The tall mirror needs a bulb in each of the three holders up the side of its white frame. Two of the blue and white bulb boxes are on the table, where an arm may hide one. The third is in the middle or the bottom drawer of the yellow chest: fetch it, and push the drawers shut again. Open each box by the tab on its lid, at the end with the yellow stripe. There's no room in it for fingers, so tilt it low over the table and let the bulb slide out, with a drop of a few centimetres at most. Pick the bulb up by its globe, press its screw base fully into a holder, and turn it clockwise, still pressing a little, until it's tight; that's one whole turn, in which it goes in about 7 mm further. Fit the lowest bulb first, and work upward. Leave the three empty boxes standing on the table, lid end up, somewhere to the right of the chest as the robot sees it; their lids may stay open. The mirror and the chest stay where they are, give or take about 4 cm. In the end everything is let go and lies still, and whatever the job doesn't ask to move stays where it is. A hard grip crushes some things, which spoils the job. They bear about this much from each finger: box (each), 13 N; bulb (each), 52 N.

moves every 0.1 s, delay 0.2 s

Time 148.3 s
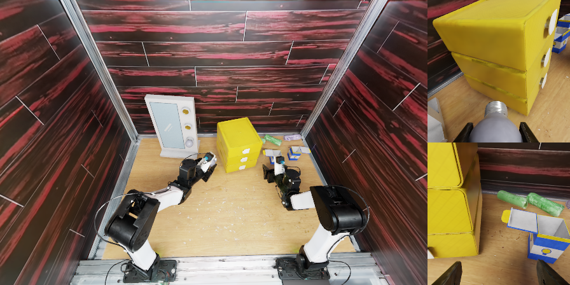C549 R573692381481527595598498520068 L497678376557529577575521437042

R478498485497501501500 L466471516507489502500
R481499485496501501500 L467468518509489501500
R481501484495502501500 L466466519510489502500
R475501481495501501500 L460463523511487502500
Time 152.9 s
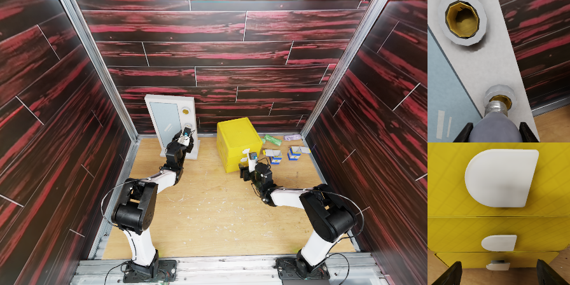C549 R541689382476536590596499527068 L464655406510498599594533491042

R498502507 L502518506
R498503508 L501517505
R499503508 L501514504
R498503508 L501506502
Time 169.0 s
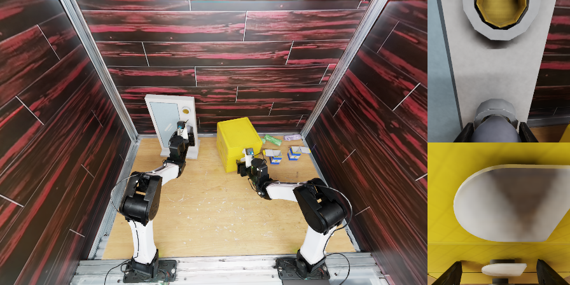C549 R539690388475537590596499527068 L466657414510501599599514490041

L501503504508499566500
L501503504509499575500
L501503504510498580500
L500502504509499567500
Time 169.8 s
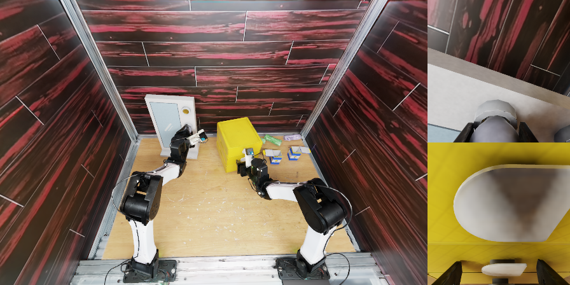C549 R539690388475537590596499527068 L467659414510502599522597496041

L499500505504500516500
L499500505503500510500
L499500505503500507500
L500500505503500506500
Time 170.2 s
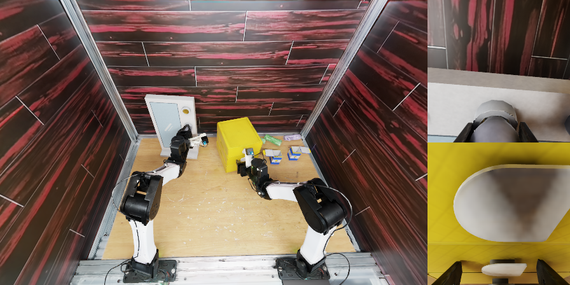C549 R539690388475537590596499527068 L467659415510502599509600497041

L500500505503500505500
L500499504502500503500
L500499503
hold
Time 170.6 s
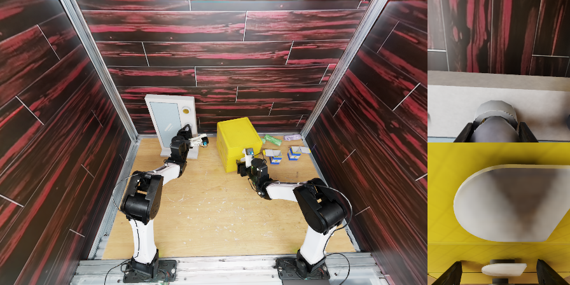C549 R539690388475537590596499527068 L467659415510501599505600498041

hold
hold
hold
hold
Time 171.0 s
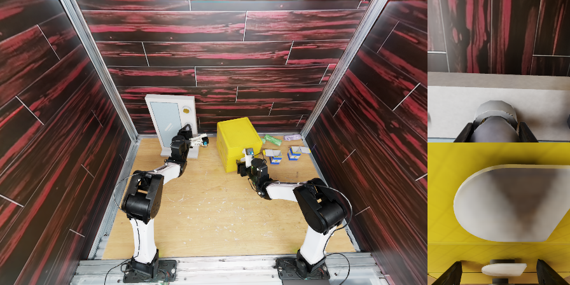C549 R539690388475537590596499527068 L467659416510501599504600499041

L500499500501500500536
L500499500501500500536
L500503499499500498522
L500514498495500498500
L500515498495500498500
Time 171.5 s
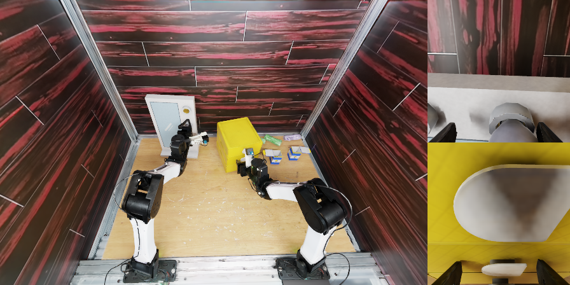C549 R539690388475537590596499527068 L467655416510496599501600504076

L499515498495500498500
L498515493495500498500
L498515487495500498500
L498511481496500499500
L497498479
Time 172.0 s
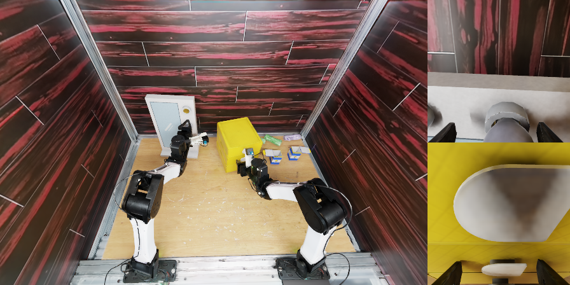C549 R539690388475537590596499527068 L467659415510499599503600500076

L496484478
L497483484503499499500
L498483486503499499500
L499484487503500499500
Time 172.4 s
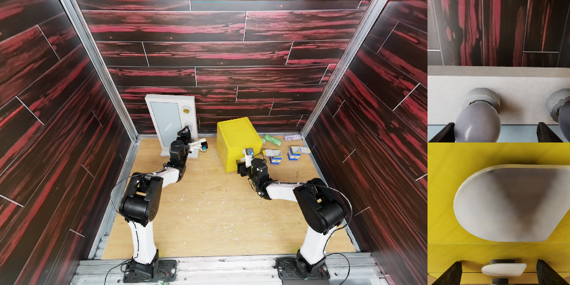C549 R539690388475537590596499527068 L466663410510503599502600496076

L499485485503500499500
L499483485504500499500
L499483486504499499500
L500483486504499499500
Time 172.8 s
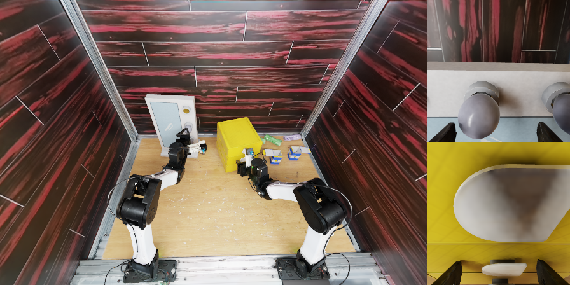C549 R539690388475537590596499527068 L465663407510504599502600496076

L500483489504499499500
L501484491504500499500
L500484494503499499500
L500485494503499499500
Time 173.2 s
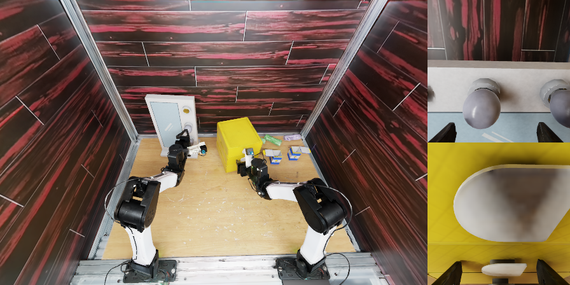C549 R539690388475537590596499527068 L465663405511503599503600497076

L500485494503499499500
L500485494503499499500
L500487495
L499492497
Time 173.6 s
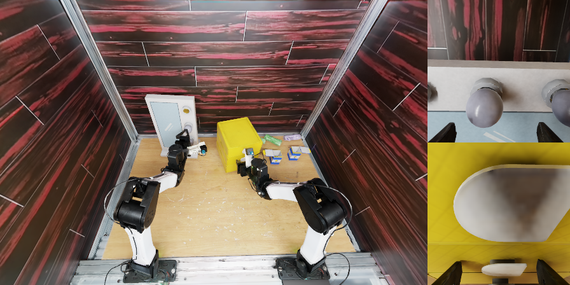C549 R539690388475537590596499527068 L465661404511502599503600498076

hold
L499503500
L500503500
hold
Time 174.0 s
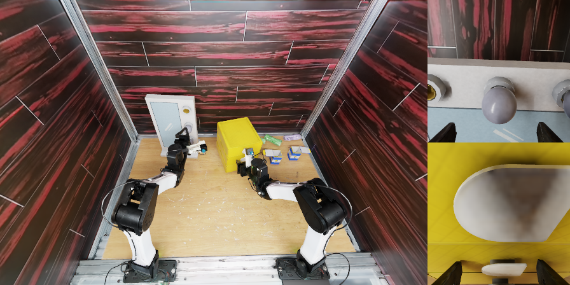C549 R539690388475537590596499527068 L465658404510500600503600500076

hold
L500501493499501499460
L499501486498501498460
L503498481494500492460
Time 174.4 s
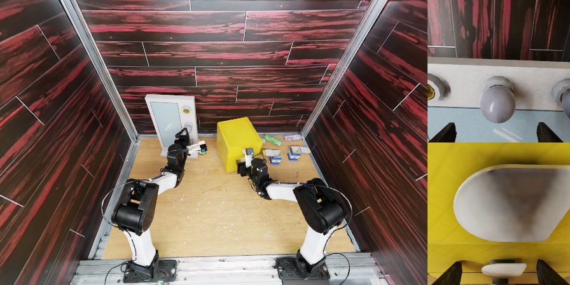C549 R539690388475537590596499527068 L465659403510500600504600499058

L507491481490500486463
L516488486486500481472
L521492491483500480495
L528495499480500479500
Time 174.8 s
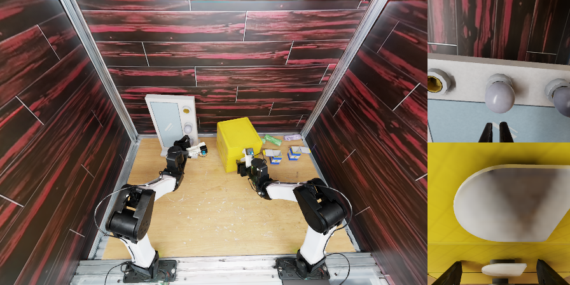C549 R539690388475537590596499527068 L467655397511504599514599494000

L533494503479499479500
L536494504479499479500
L537496504479499480500
L526506504482498485500
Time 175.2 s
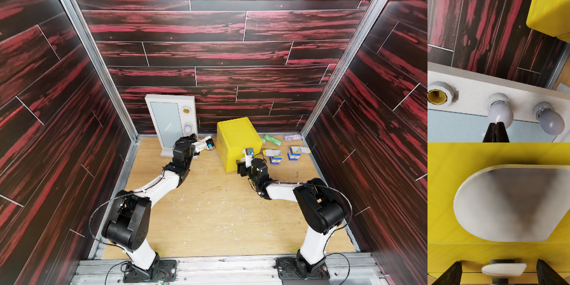C549 R539690388475537590596499527068 L479649397515515598535592480000

L527516506481498487500
L531522507479499487500
L529520508482499489500
L534514506483500488500
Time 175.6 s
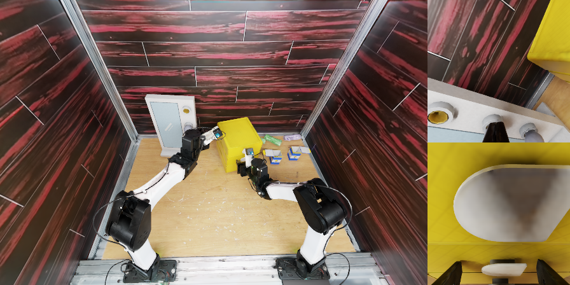C549 R539690388475537590596499527068 L491644398519525595552579468000

L535513505482499486500
L531514505484499489500
L534517503483500487500
L536520502481500486500
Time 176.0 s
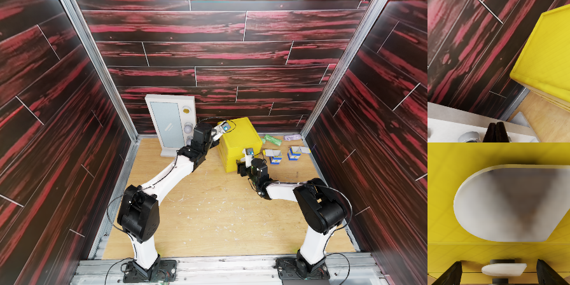C549 R539690388475537590596499527068 L502642399524532591563567460000

L530519504484500489500
L535521501483501487500
L538524499481502485500
L543525500480502482500
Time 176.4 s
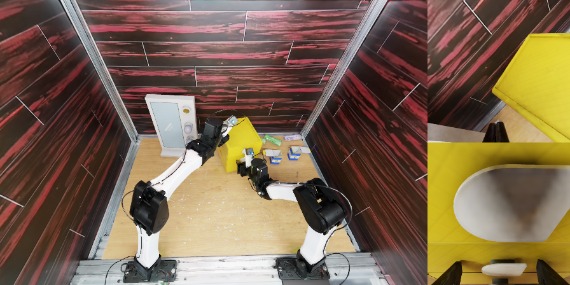C549 R539690388475537590596499527068 L511643400529539588572552454000

L545528498479502481500
L540533496477502481500
L535536495477502481500
L526539496477502481500
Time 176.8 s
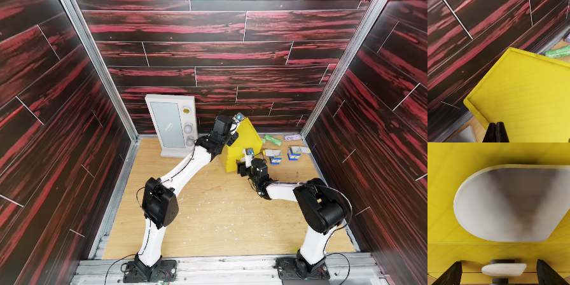C549 R539690388475537590596499527068 L523645400537543582579532448000

L520542496477503480500
L514541497483503486500
L509540499488502492500
L506536501493502497500
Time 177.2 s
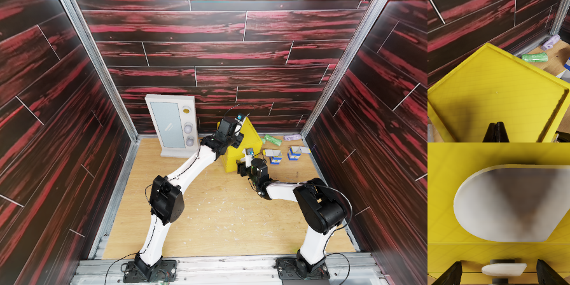C549 R539690388475537590596499527068 L530652398547549574582506444000

L504526503496502498500
L503521504
L503520504
L501517504
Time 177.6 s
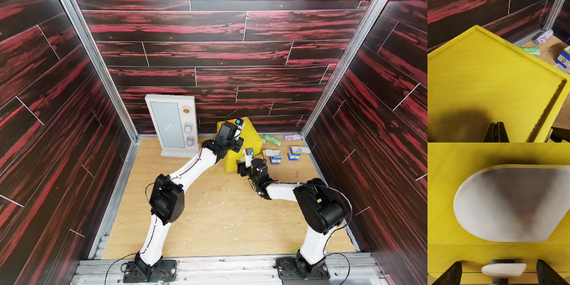C549 R539690388475537590596499527068 L531660397549552571582500443000

L501515504
L501516504
L500519503
L499521503
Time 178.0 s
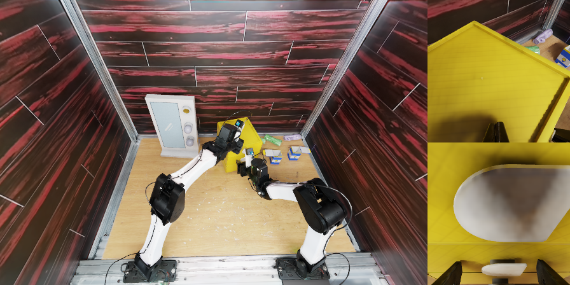C549 R539690388475537590596499527068 L531662398549550571582500443000

L498521501497501502500
L497521500496501503500
L497522500495502504500
L497522499495502504500
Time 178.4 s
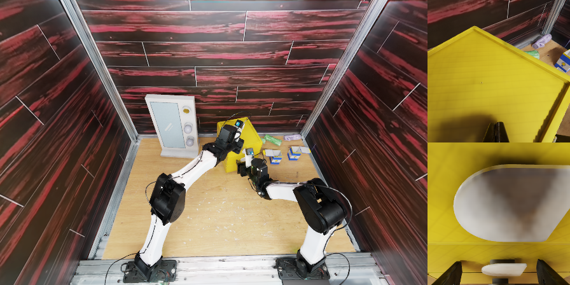C549 R539690388475537590596499527068 L532661398550547572582499443000

L496522499495502504500
L497522499495502504500
L497522499495501504500
L496521499495501504500
L496521499495500504500
